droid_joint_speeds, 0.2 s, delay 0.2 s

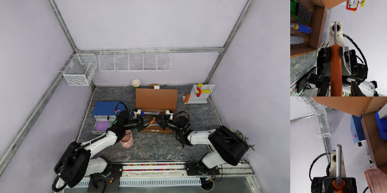R joints 36 88 23 64 -25 106, 279 -17 181, 50 87 -1, -25 13 -96, 15. L joints -32 72 30 28 42 -90, 241 19 201, 25 -95 -18, 22 -12 97, 29. Camera -115 52 888, 63 0 -77, -1 -100 -1

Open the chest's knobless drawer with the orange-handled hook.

[0.03, -0.02, 0.00, -0.02, 0.02, 0.00, 1.00, 0.09, -0.13, -0.03, -0.13, 0.04, 0.03, 0.69]
